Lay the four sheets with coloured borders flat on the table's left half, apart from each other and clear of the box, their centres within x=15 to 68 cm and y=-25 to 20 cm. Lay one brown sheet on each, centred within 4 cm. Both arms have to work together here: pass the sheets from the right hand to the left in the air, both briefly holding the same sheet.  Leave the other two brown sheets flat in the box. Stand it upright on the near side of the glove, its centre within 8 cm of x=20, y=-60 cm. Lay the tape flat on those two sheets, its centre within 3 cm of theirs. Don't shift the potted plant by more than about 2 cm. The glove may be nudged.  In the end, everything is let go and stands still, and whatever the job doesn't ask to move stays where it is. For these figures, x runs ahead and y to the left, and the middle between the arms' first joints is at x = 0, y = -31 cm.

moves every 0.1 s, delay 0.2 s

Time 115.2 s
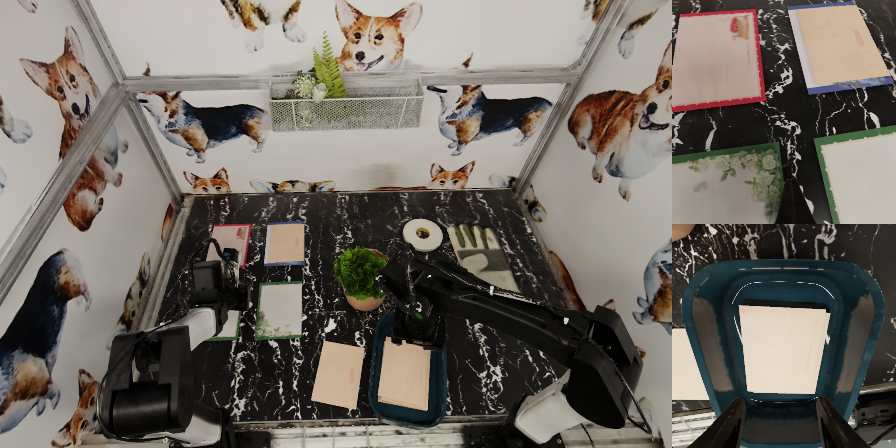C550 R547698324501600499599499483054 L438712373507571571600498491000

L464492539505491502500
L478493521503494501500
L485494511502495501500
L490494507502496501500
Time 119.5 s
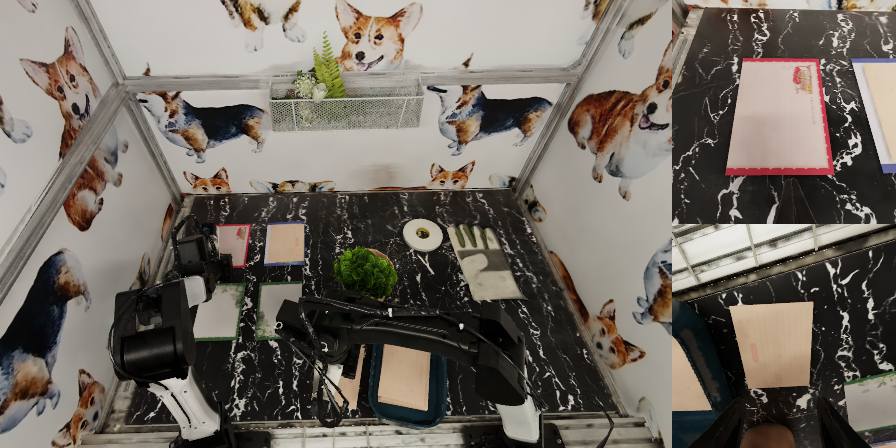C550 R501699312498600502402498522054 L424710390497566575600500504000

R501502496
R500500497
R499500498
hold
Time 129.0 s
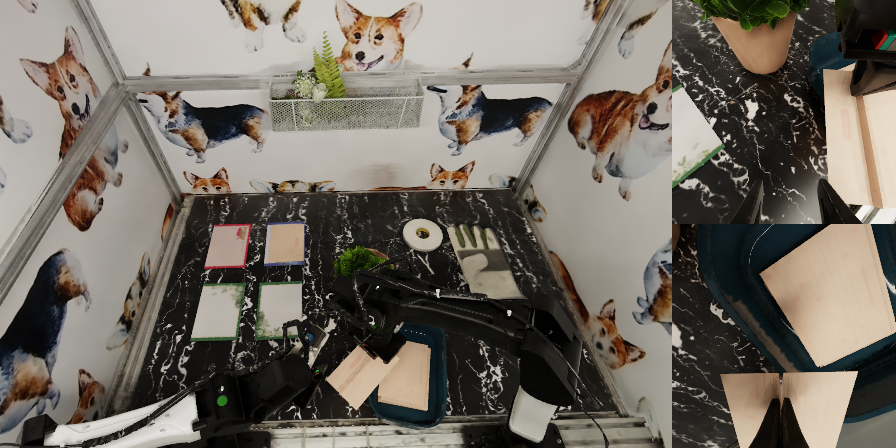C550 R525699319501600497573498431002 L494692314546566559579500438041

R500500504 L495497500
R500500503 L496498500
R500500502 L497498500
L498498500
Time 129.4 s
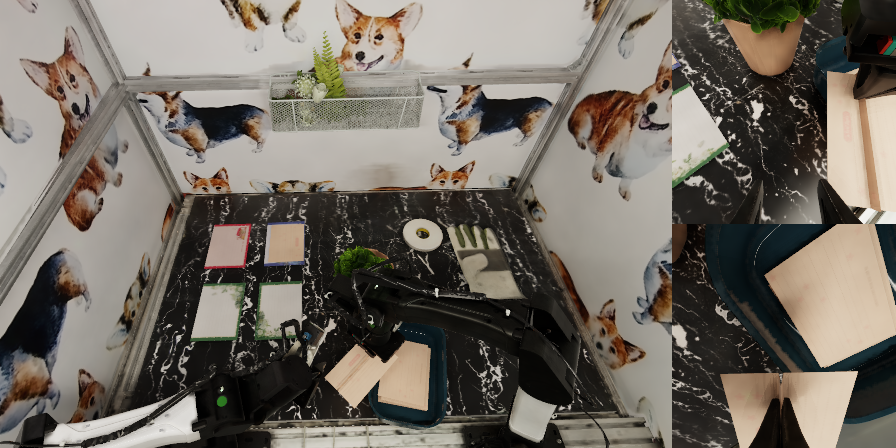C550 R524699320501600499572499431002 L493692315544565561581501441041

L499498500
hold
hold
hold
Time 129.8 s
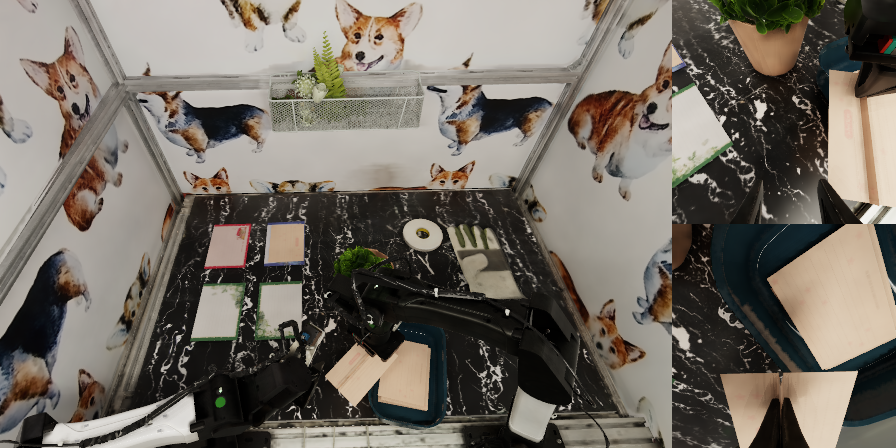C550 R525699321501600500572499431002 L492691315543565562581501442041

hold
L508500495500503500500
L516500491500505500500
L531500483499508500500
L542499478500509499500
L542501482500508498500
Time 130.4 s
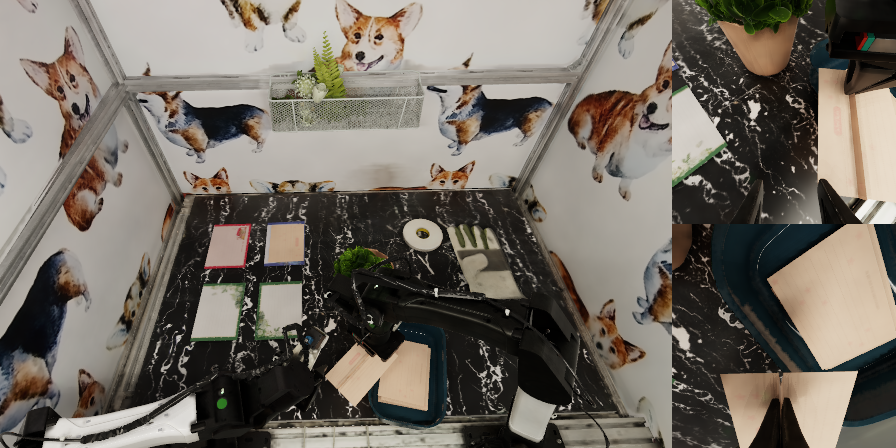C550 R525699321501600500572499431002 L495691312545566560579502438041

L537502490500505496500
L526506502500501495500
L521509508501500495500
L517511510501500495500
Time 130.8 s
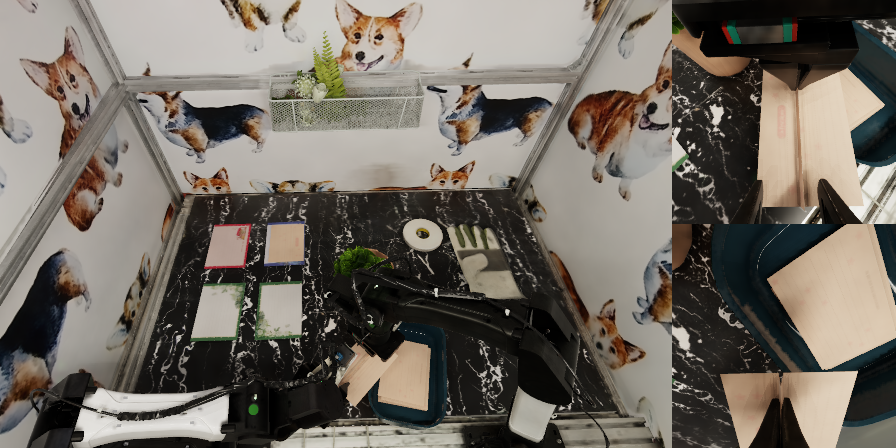C550 R525699321501600500572499431002 L506694306549568554571504430041

L513517510500500497500
L507516506500501499488
L505512502500502499488
L503508500500502499464
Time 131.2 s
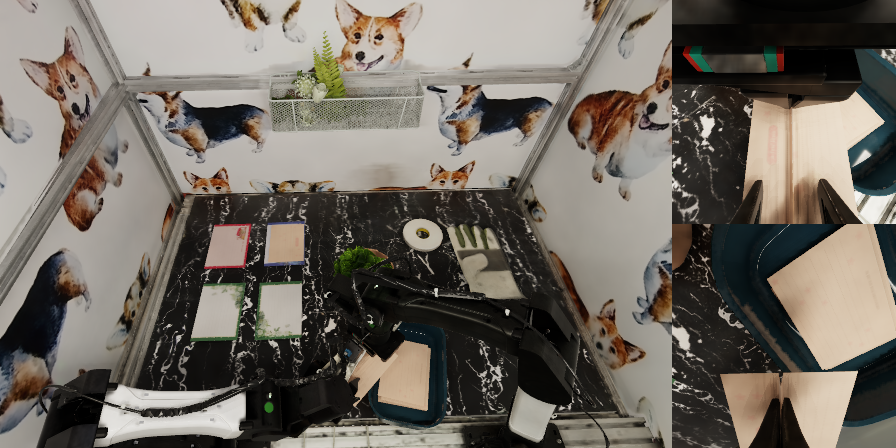C550 R525699321501600500572499431002 L511696309550566556573502432039

L501508500499502500470
L499510499499502501489
L499510499499502502500
L499509498499502502500
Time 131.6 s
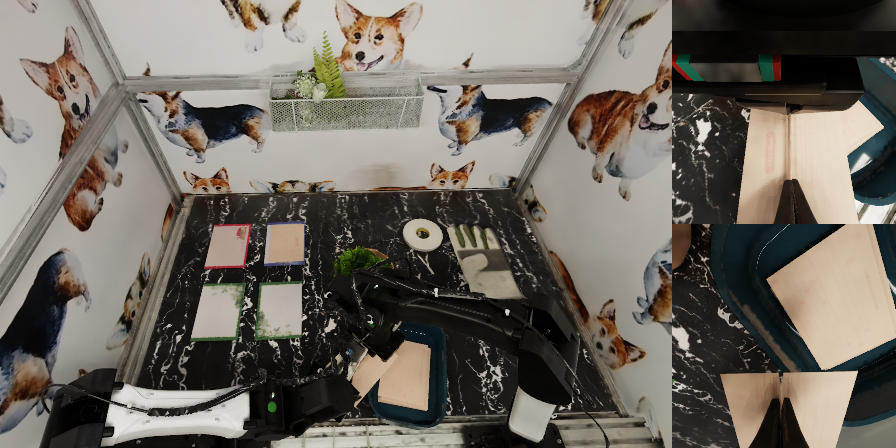C550 R525699321502600500572499431002 L512696310552564557573501432001

L498508498498502502500
L497508498498502503499
R498499499 L497507498499501503499
R498499499 L497507497499501503499
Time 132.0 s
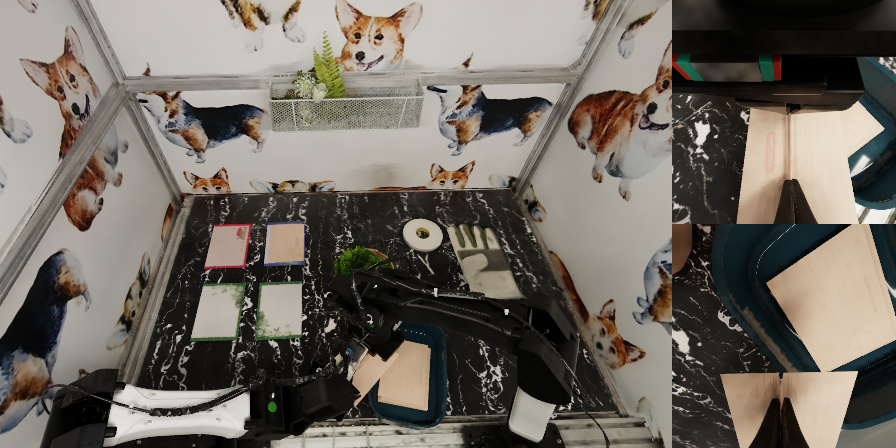C550 R525699321503600501572499431002 L513697310553563557573501431001

R498499499 L496507497499501503499
R498499499 L496507497499501503499
R499499499 L496506497499501503499
R499499499 L496506498499501503499
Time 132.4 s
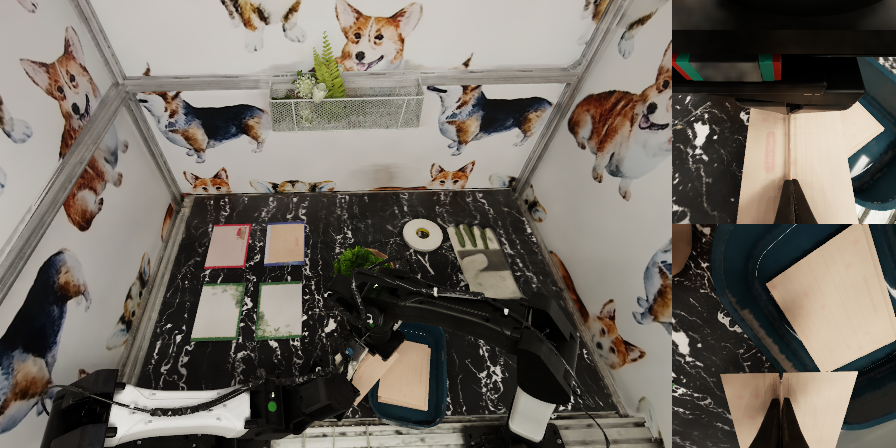C550 R525699321503600500572498430002 L513697310553563556573500431001

R499498499 L496506498499500503499
R499499499 L496506498499500503499
L496506498
L497505499
L497504499
L497504499
R499498500 L498503499
R500498500 L498503500
R500498500 L498502500
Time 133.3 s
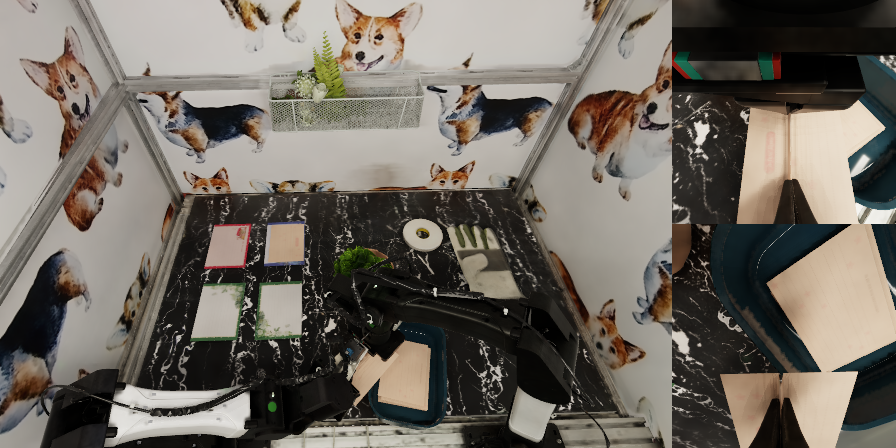C550 R525700321502600500572499430002 L512697310553564556573501431001

R500498500 L498502500
R500498500 L498502499
R500498499 L498502499
R500498499 L498502500
R500498500 L498502500
L499502500
hold
R500498499500500501540
R500498499500500501540
R504489504501500499537 L502495502
R508483508501500497514 L514477506503499490499
R524483509501491496507 L506477511504498490499
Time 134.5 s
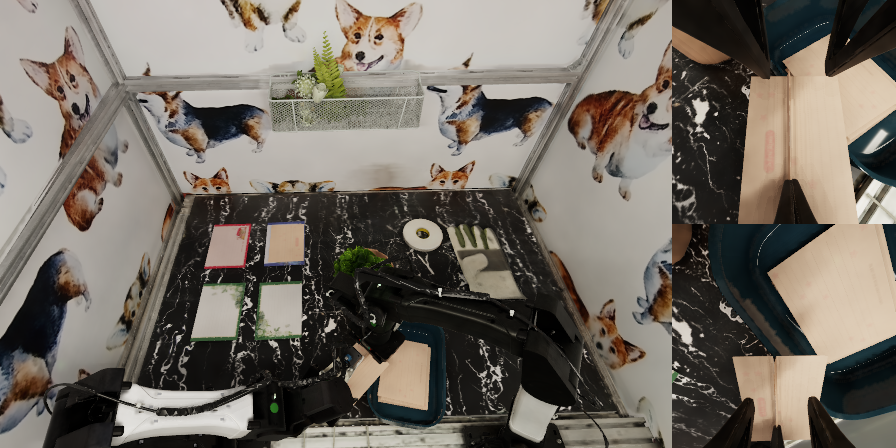C550 R524697320498600499572501431044 L508704308546572553571506430001

R540487507500483494500 L498478517504496490499
R559504504500466493500 L478480529504493491499
R567521501500452492500 L459487538504490494499
R557530499500452492500 L444492545503489497499
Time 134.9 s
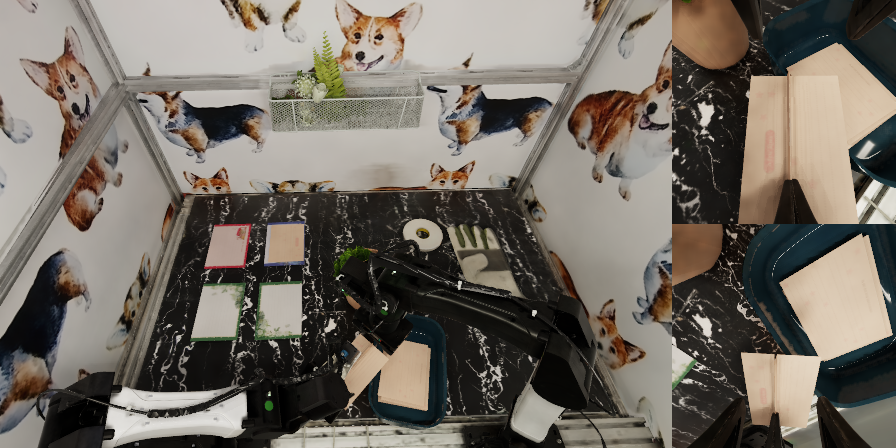C550 R528690324494600501577505436054 L506701311548569554573502432001

R537528502500456495500 L440493546503491498499
R516520504501469497500 L442496549503492499499
R507515503501480497500 L446498549503494500499
R504511502501489497500 L454501553504496500499
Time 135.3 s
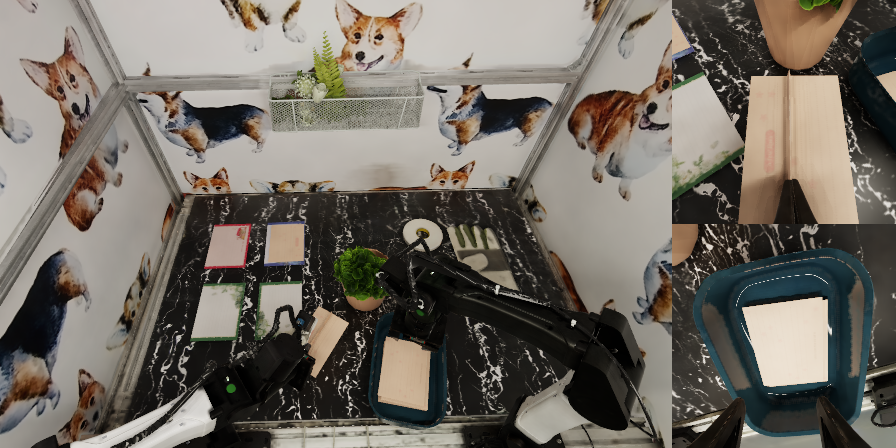C550 R545694324498600499595502469054 L485700326537567564587500450001

R504510502500494496500 L458499559506496498499
R506510501500496496500 L461494567510496498499
R506510500500497496500 L460486575514494498499
R505510500500499496500 L458476585518492499499
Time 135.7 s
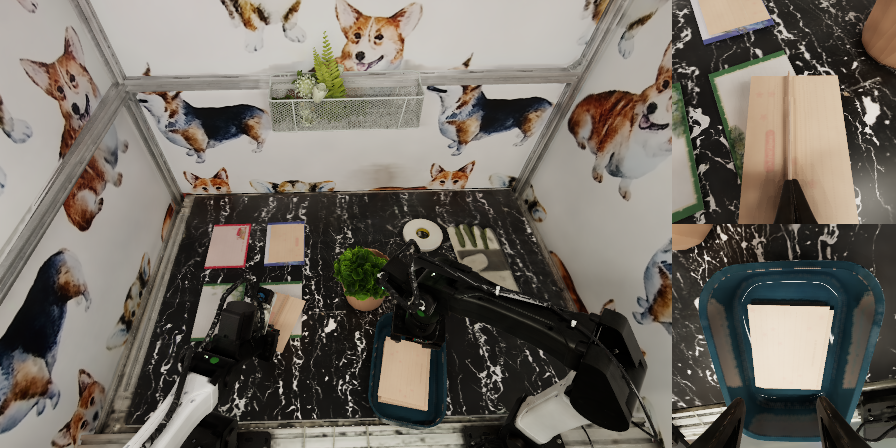C550 R545695324497600500598503481054 L462708340522575562595498468001

R504507501500500496500 L453471591521490500499
R503504503 L448471593521488502499
R502504503 L444476590519487503499
R502503502 L444479585517487503499
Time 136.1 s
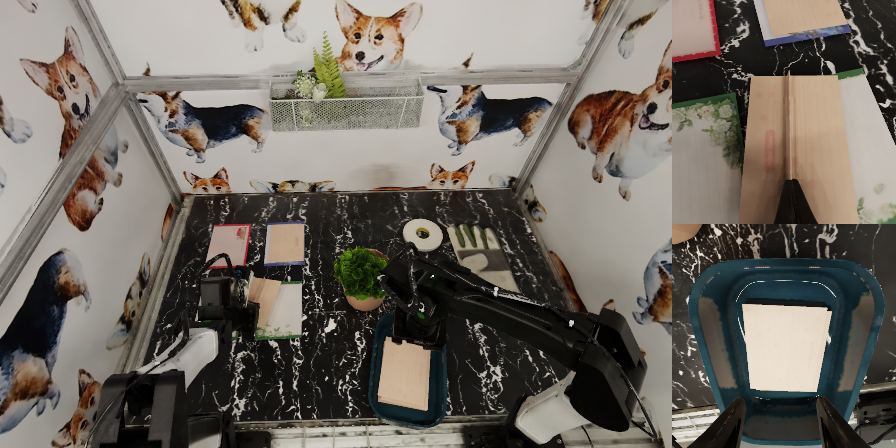C550 R546697324499600500598501483054 L447713358515577563598496483001

R501501501 L444480581516486504499
L454480565514488504499
L463481552513490504499
L476481534511493504499
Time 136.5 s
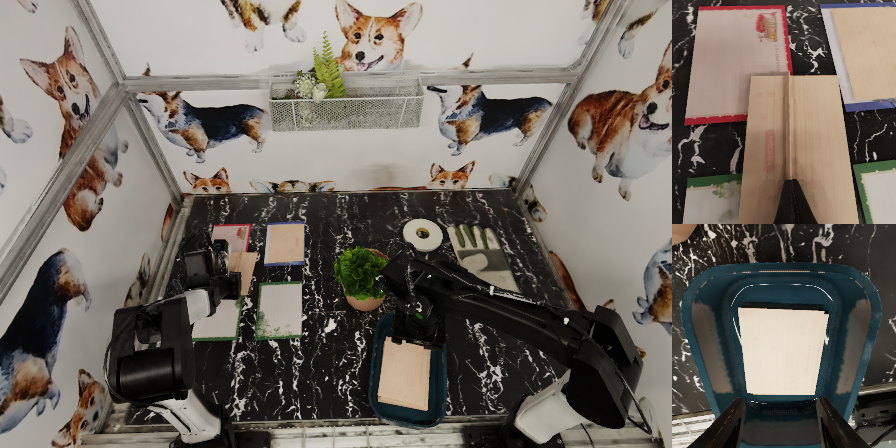C550 R547698324501600500598499483054 L431714379505574567600497496001

L484482524510495503499
L488482519510497503499
L489482518510497503499
L489482518510497503499
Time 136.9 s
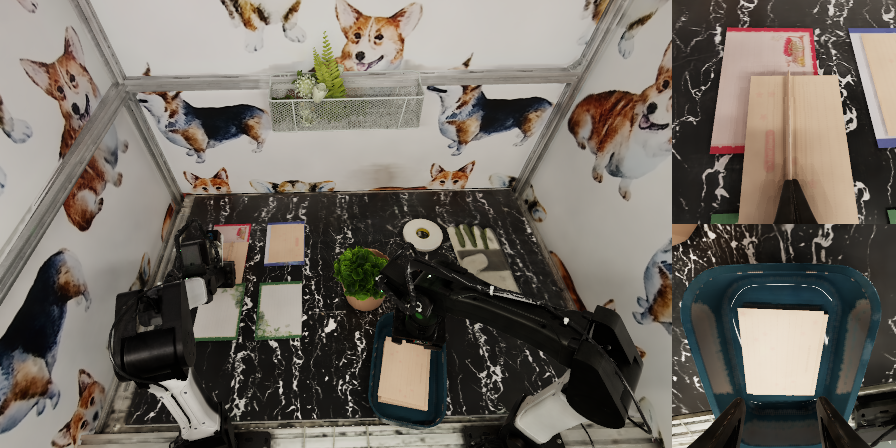C550 R547698324501600500598499483054 L426714386501572569600498501001

L489482518510497503499
L491484516509498503499
L493487513507499502499
L496491508505499502499
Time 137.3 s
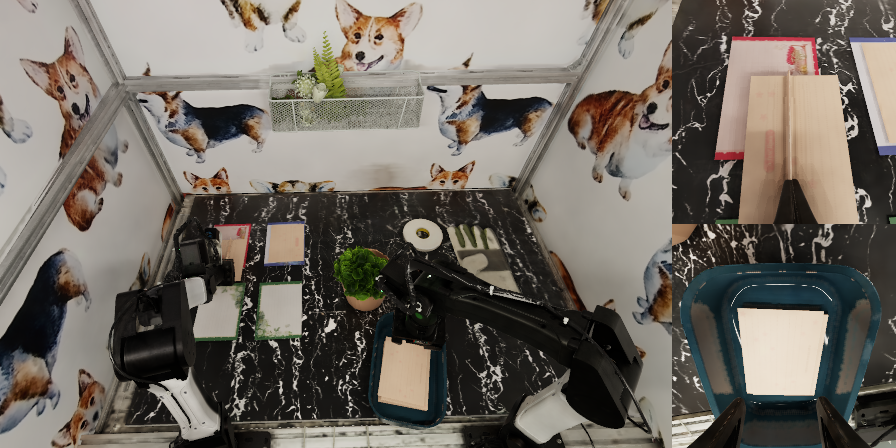C550 R547698324501600500598499483054 L425712388499570572600498502001

L498496504
hold
hold
L502502499
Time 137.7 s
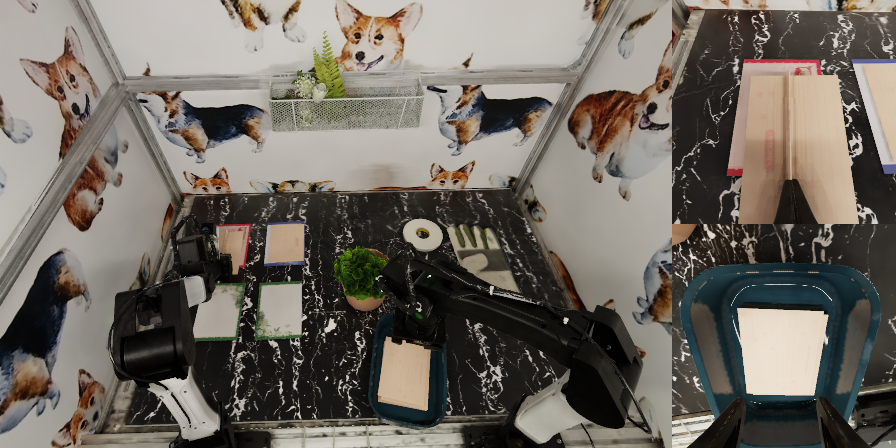C550 R547698324501600500598499483054 L423709390497565576600500504001

L502503498
L502502498
L502502498
L502502498
L502502498
L501502498
L501502498
R502508504500501500500 L500506508497500499499
R504515508500503500500 L500510518495500499499
R505536510500504500500 L498515535492500499499
R507554510500504500500 L499516547491500500499
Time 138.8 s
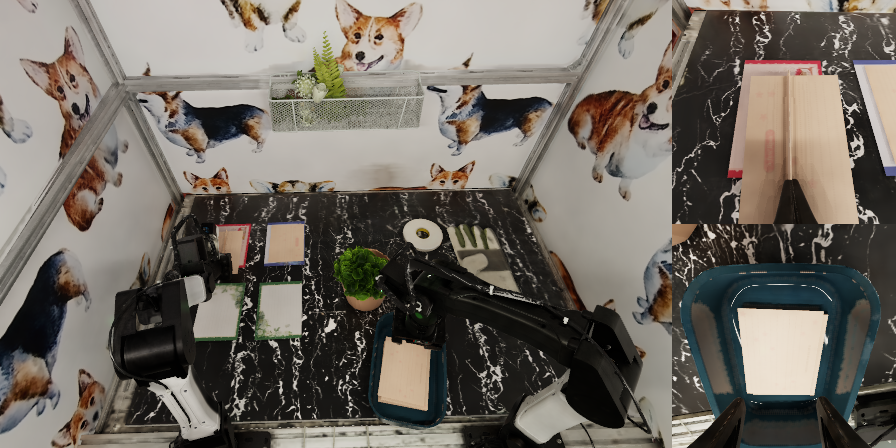C550 R547698325501600500598499482054 L423710392497566575600500504001

R504558507 L501516538492501500499
R498550507 L502518522493500500499
R493535509504500504500 L502520504494500500499
R493525508504500504500 L501519500496500500499
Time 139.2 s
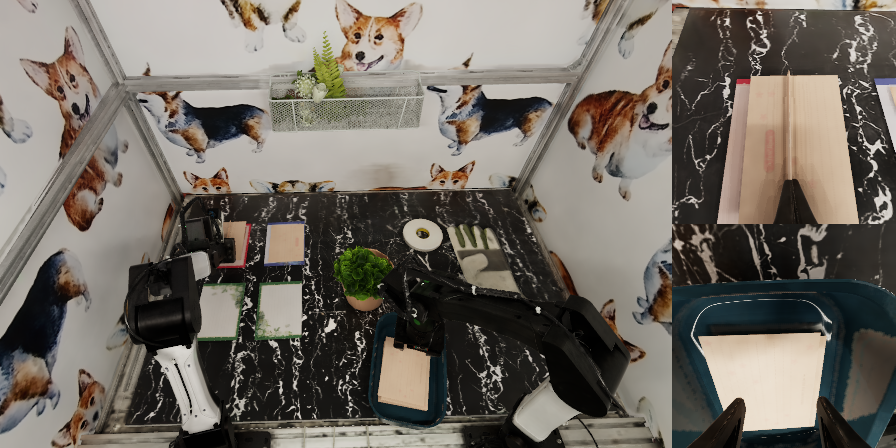C550 R550713326505600496597495478054 L422715406497571571600500504001

R497520505503500503500 L501511501
R500519501 L501504502
R502515499 L501502502500500500532
R502511499 L501502502500500500532
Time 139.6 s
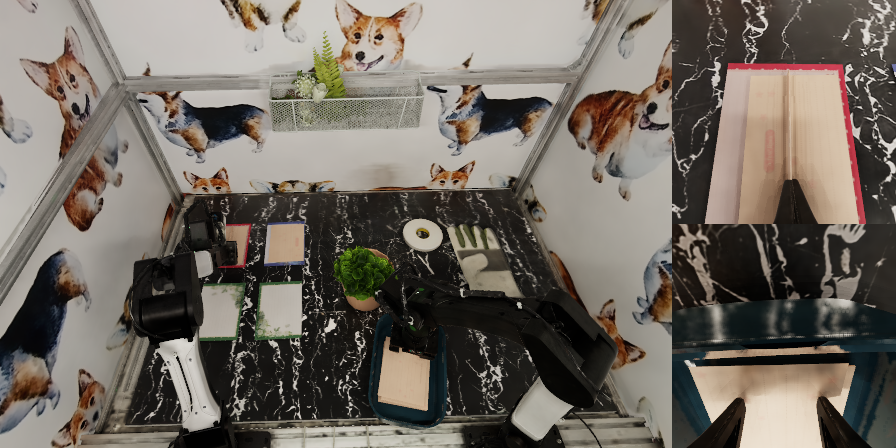C550 R549720327502600499597498478054 L422720406497574568600500504001

R503509499500500500491 L501492502500500500530
R504508498500500499491 L502483502500501500510
R505508497499500499491 L504462499500501500505
R506508496 L506441496501502500500
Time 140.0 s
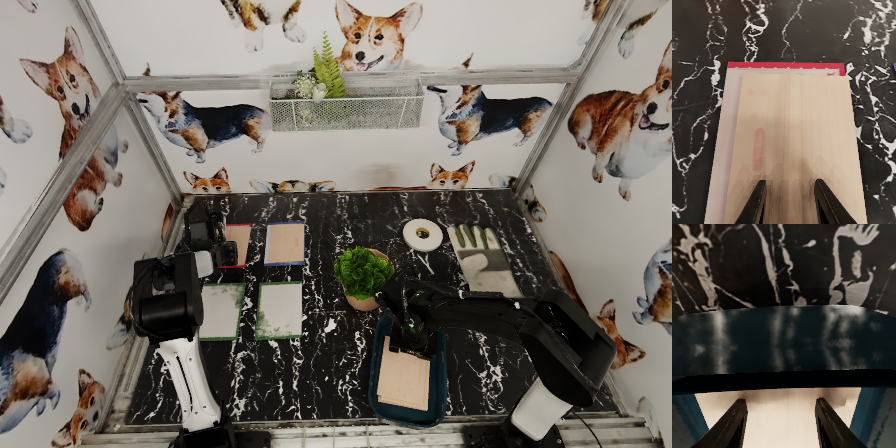C550 R548721328500600500597500477048 L422720405497574567600500504039

R506508496499500498488 L519434480503505500500
R505507496499499498490 L530436466505509501500
R505507496499499498463 L541458449504512501500
R505507496499499498468 L548482438501514500500
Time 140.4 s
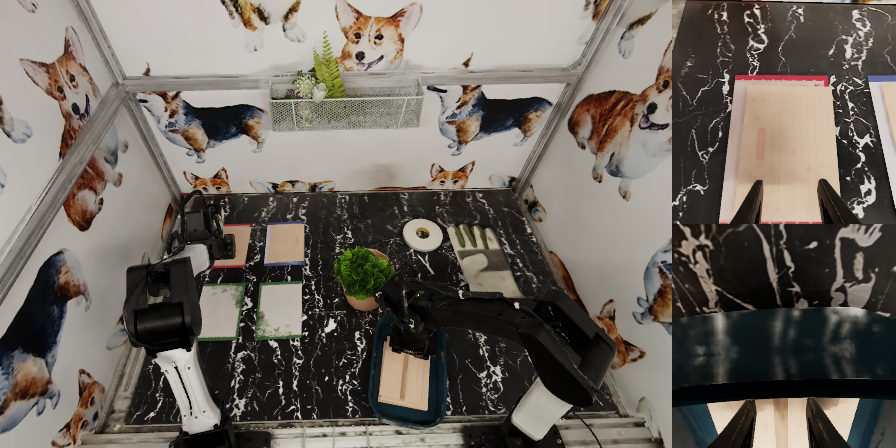C550 R548722328500600501597500477035 L424708403498574567600500503041

R506507495499499498489 L550494436500515499500
R506507495 L550492438501516499500
R506496495 L549486441504516500500
R506485496 L548484441505516500500
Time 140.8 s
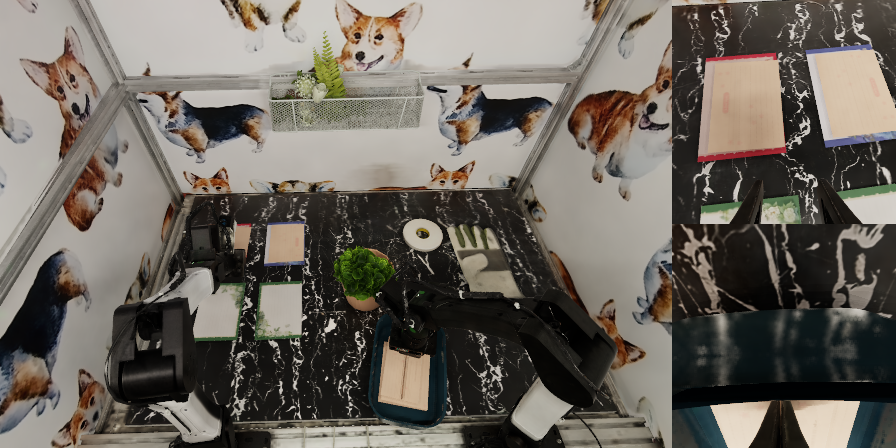C550 R548722328499600501597501477002 L438702384506573568600500492041

R505459496 L548487440504516499500
R504434497 L547490439503515499500
R488427497500508500499 L547493438502515499500
R477433493501515501499 L545496436500514499500
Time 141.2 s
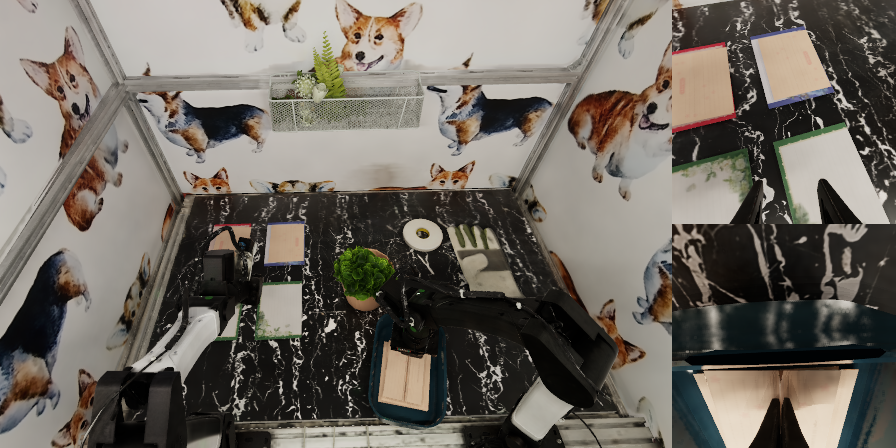C550 R549718328502600499597498477002 L454697365517570570597501476041

R461460481499531499499 L542498436499512499500
R446480472497543498499 L539500436498510500500
R450492476497544498499 L537502436498508500500
R460494483499541499499 L533504437498507501500
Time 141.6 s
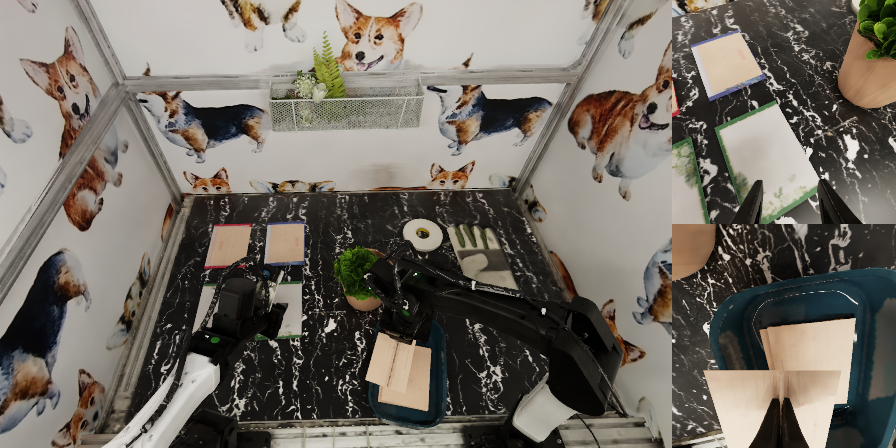C550 R538701327499600501593501464002 L472693345533566568590501456041

R480490492500530500499 L528505441498504502500
R491488498501519501499 L524505446498502502500
R498490500500511501499 L513505462498497502500
R499491499500506500499 L504501477500494501500
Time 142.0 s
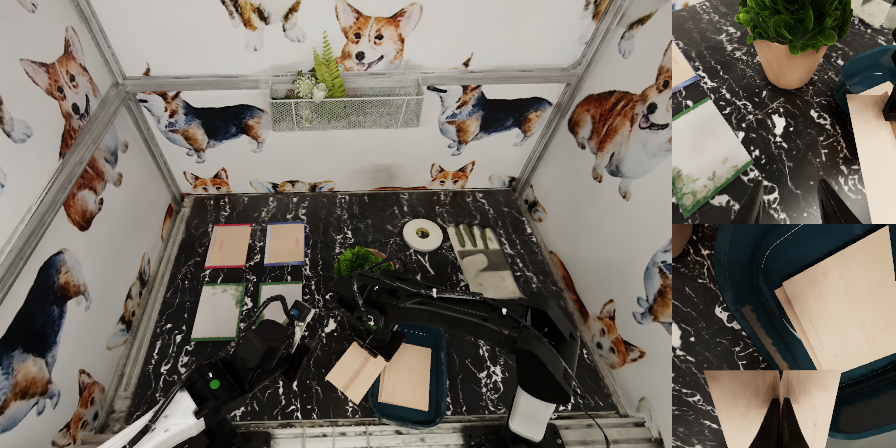C550 R525701321501600499577499436002 L489690323547564561579500439041

R499491499500504501499 L495498495502490500500
R499491499 L494495503502492500500
R499492499 L494493506502493499500
R499493499 L495493505502495499500
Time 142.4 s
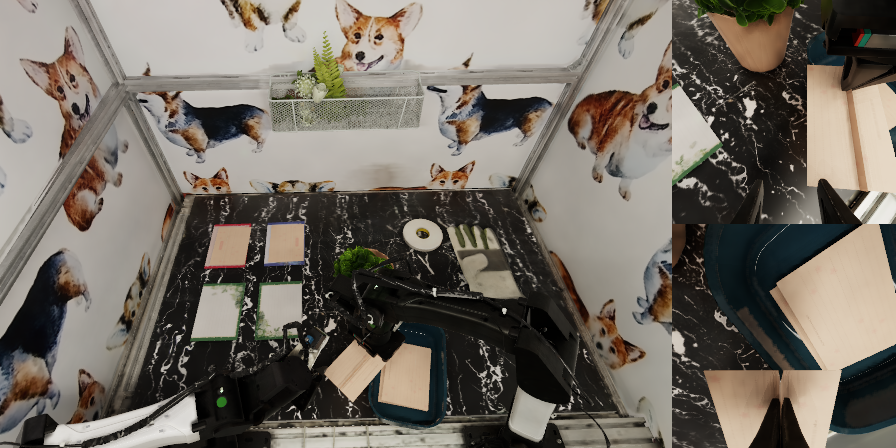C550 R525701321502600499572498431002 L494693313547567558578500437041

R499494499 L497492503502497499500
R499496499 L497493503502498499500
R499497499 L498493503
R499497499 L498496502
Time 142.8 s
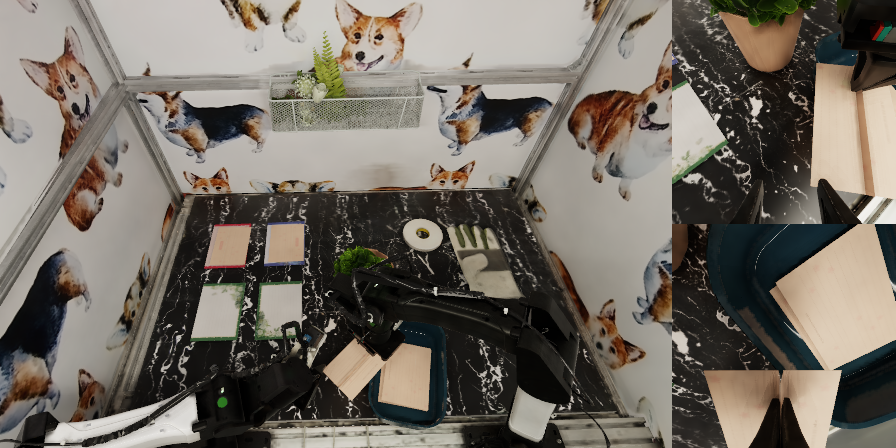C550 R525700321502600499571498430002 L493693314544566561580501441041

R499497499 L499497500
R499497499
R499498499
hold
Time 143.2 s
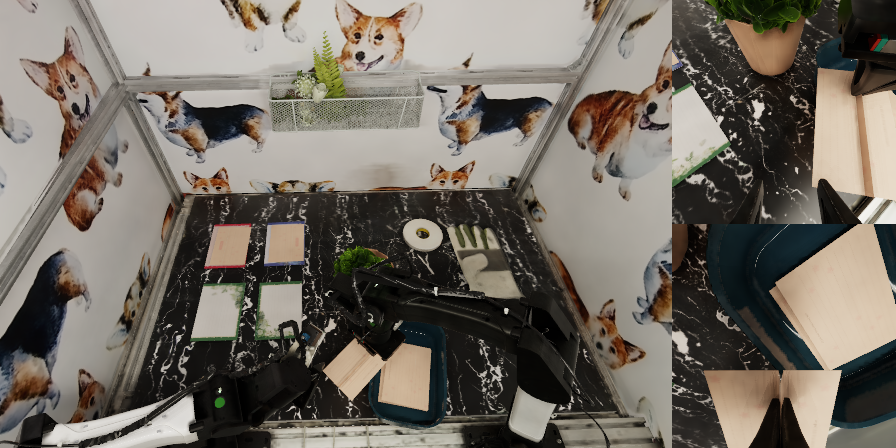C550 R525700321501600499571498430002 L492691314544565562581501441041

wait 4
L508500496500502500500
L516500491500504500500
L532500483500507500500
L544499477500509499500
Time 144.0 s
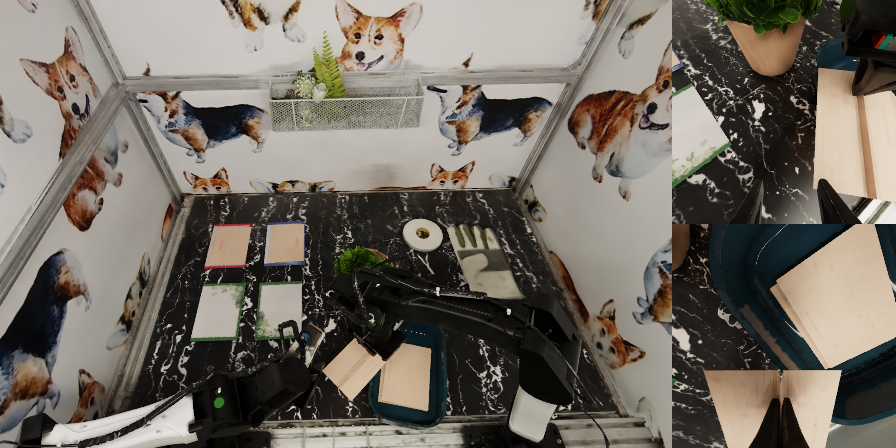C550 R525699321501600499571499430002 L493691314545565561580501440041

L543501482500507498500
L537502491500504496500
L526507502500501495500
L520509507500500494500
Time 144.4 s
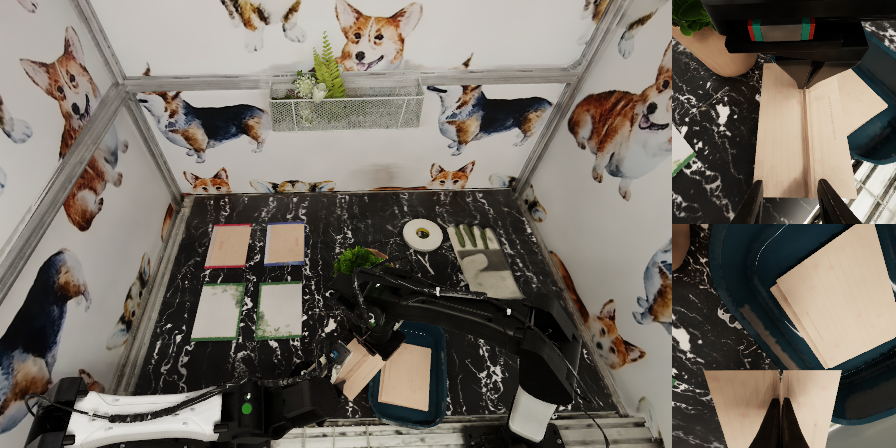C550 R525699321501600499571499430002 L504693306548568555572505430041

L516513509500500495500
L512519509500500497500
L508518504499501499488
L506513500499502499488
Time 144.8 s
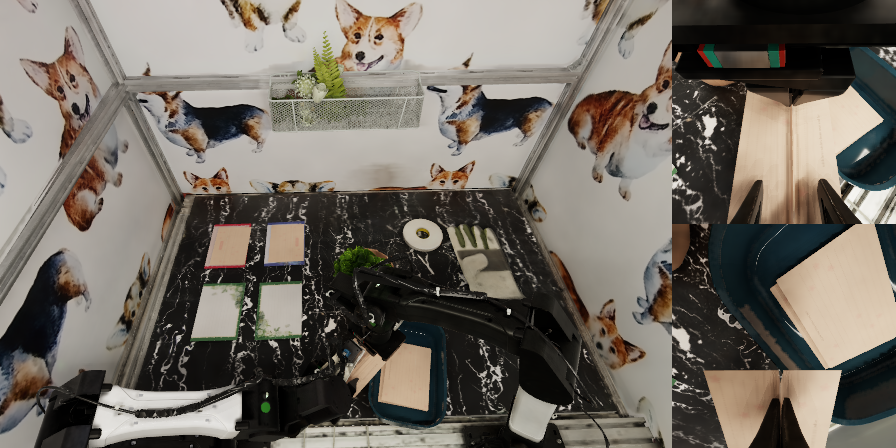C550 R525699321501600499571499430002 L510695309550566556573503431041

L502510498499502500464
L499510498499502501470
L498511498499502501490
L498511498
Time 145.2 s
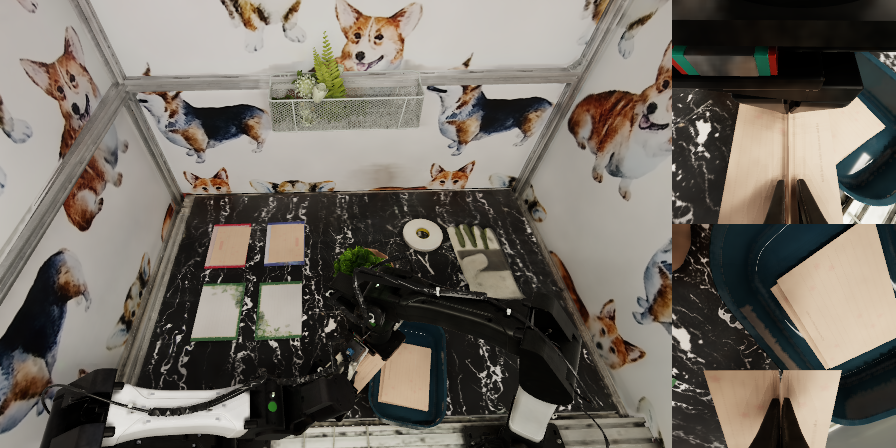C550 R525699321500600499572499430002 L512696310552564556573502431006

L498511498
L497510498498501502500
L497509498498501503498
R498499500 L496508498498500503499
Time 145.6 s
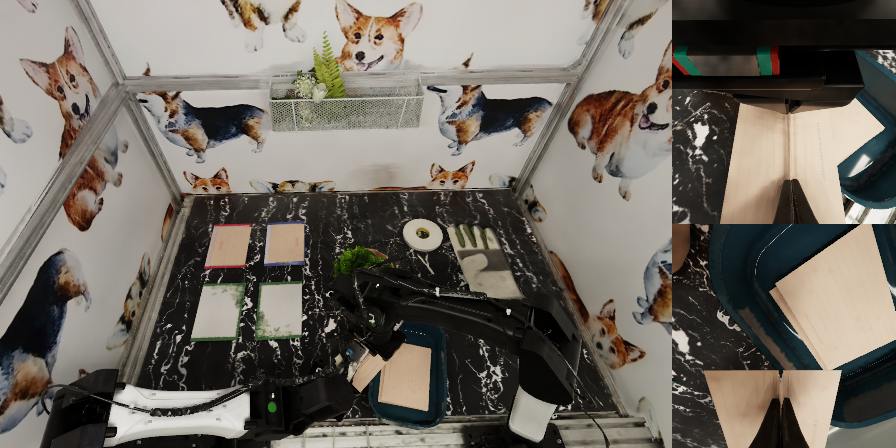C550 R525699321502600500572499430002 L513697310553563556572501431002

R498499500 L496508498498500503499
R498499500 L496508498498500503499
R498499500 L496508498498500503499
R498499500 L496507498498500503499
R498499500 L496507498499500503499
R498499500 L496506498
R498499500 L496505499
R498499500 L497504499
R498499500 L497504499
R498499500 L497504499
R498499500 L497503499
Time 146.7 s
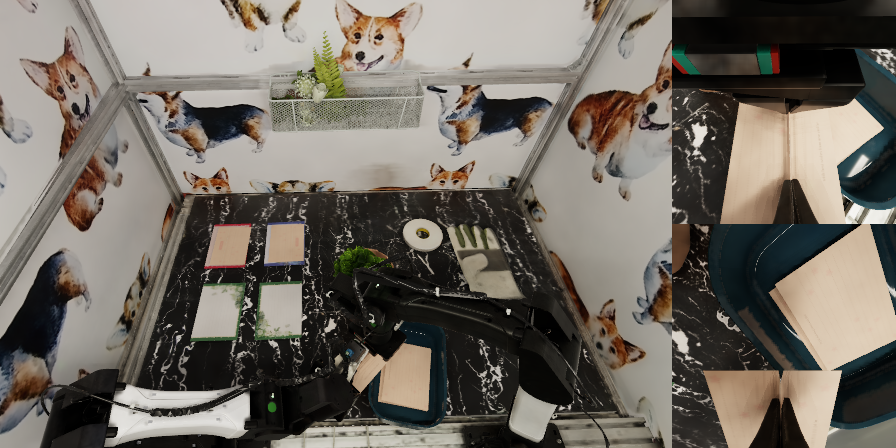C550 R525699321502600500572499431002 L513697310554563556572500431002

R498499500 L497503499
R498499501 L497503499
R498499501 L498503499
L498503499
L498503499
L498503500
L498502500
L498502500
L498502499
L498502500
L498502500
L498502500
L499502500
L499502500
L499502500
L499502500
L499502500
R499500500501500500540 L499502500
R499500501501500500540 L499502500
R504503501501499498537 L502496501
R513509497500498494514 L514477505503500491498
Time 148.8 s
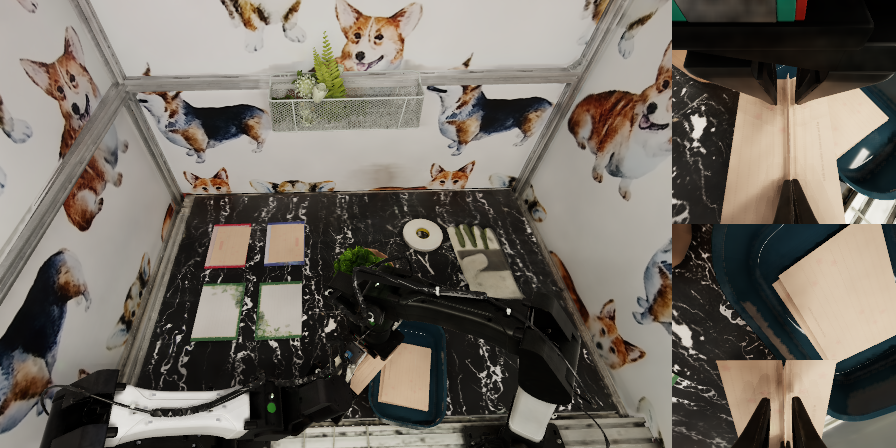C550 R523698321497600499571501430029 L510702309549569554572503430002

R517498499500498493507 L514477505504500491498
R519487502500498493500 L514478505504500491498
R531481505501490495500 L505479510503498492498
R541478507502481496500 L495481514503497492498
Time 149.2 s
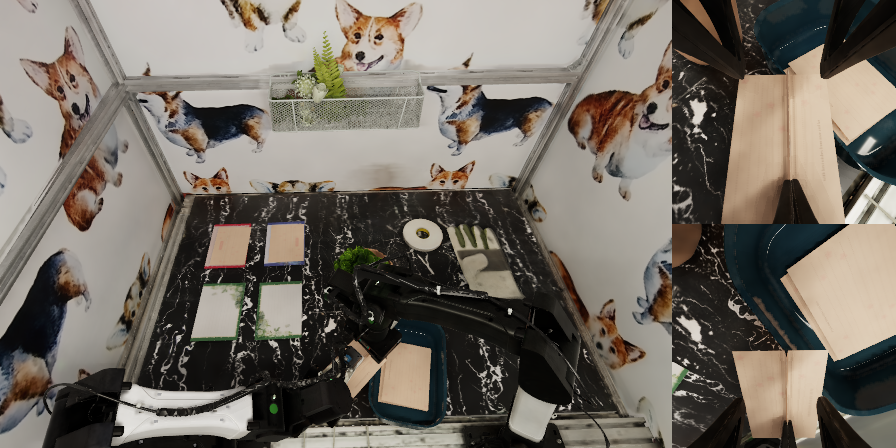C550 R522697321497600499571501429054 L509704308547571553571504430002

R558493507502464496500 L472487525503494495498
R567511503501450495500 L452495531502492498498
R557523501501450494500 L433506536500491503498
R538522503501455496500 L427512534499492505498
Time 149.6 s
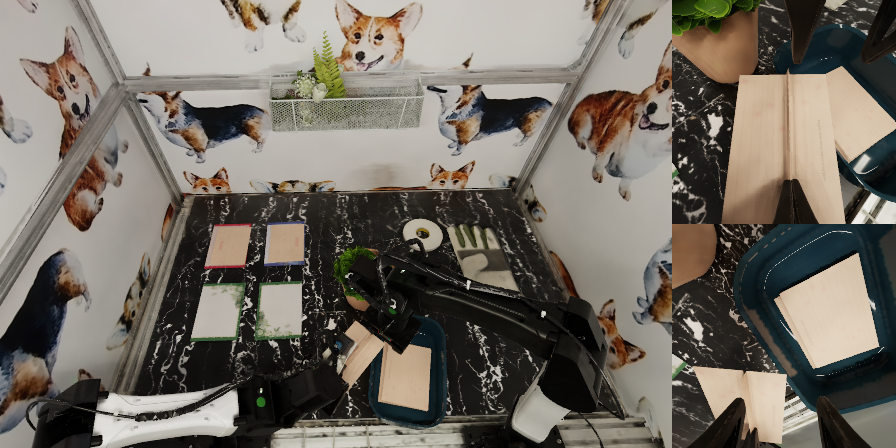C550 R534692323496600500581503442054 L505697314551564558576499435002

R516513505502468498500 L425517528498492506498
R506508504503479499500 L427521520497493506498
R503504504503487499500 L429526510495492506498
R504504502502492498500 L431528504495490504498
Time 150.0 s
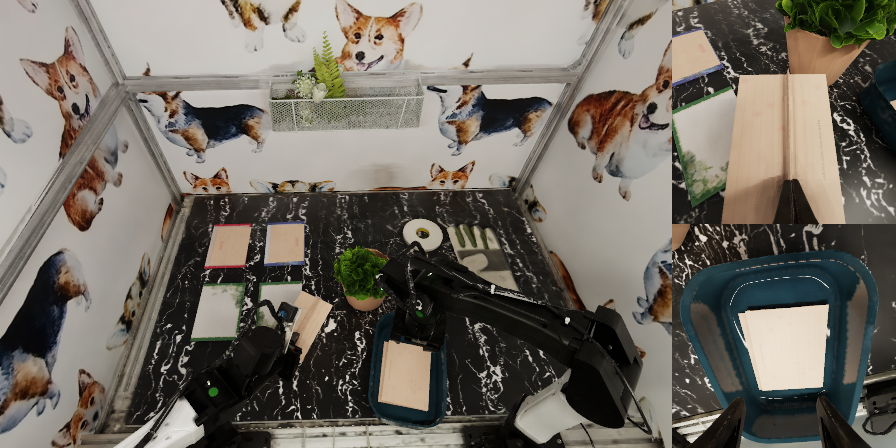C550 R546697324499600498597500474054 L478695330536561571589499455002

R505503502501495498500 L434528499496488502498
R506503502501496497500 L435528498497486500498
R505503501501497498500 L439525499499486499498
R504502501 L443522503500487499498
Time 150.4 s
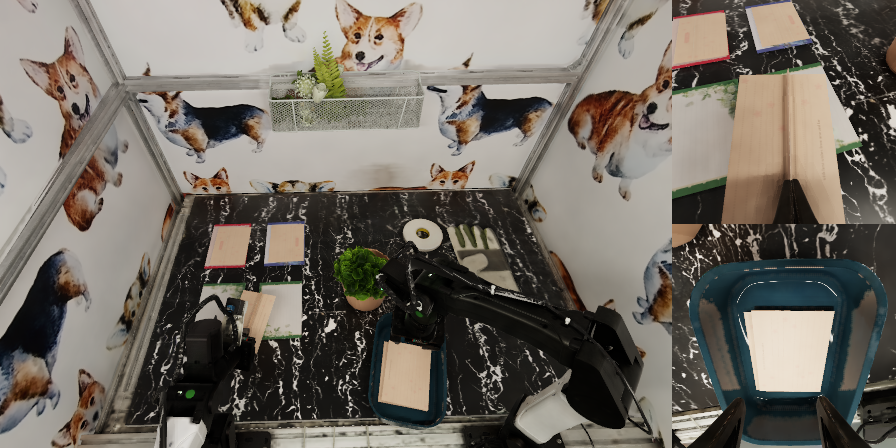C550 R546697324499600499598501481054 L448702334513565575598501483002

R502501500 L459515507503492500498
L470507510505496502498
L486499510507501503499
L495496509507503503498
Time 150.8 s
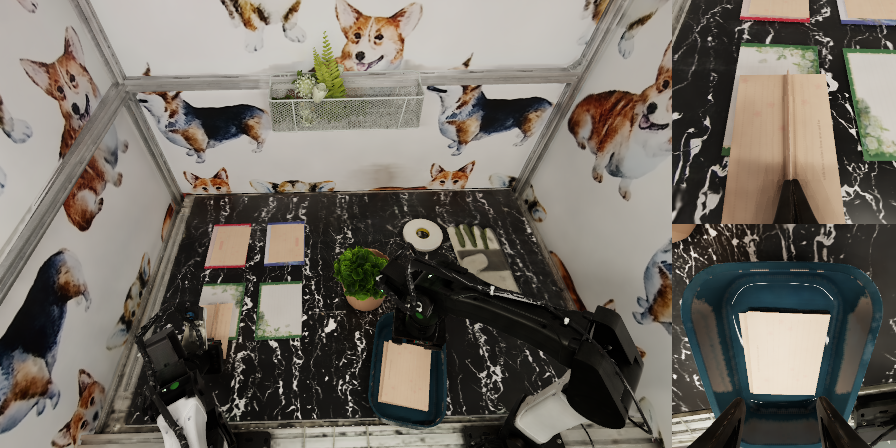C550 R547698324500600499599499484054 L428710332497570572600498506002

L500497506505504502498
L502499504503503501498
L502501502502503500498
L502502502
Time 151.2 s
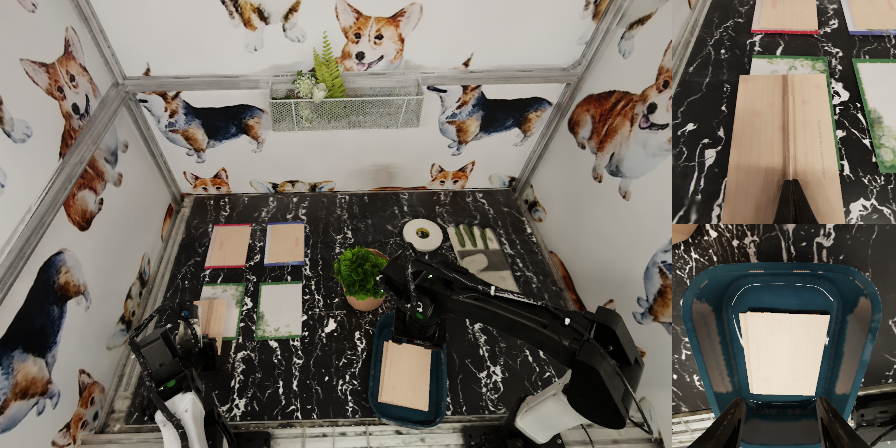C550 R547698324500600500599500484054 L425709334495566575600500506002

L502503501
L502502500
hold
hold
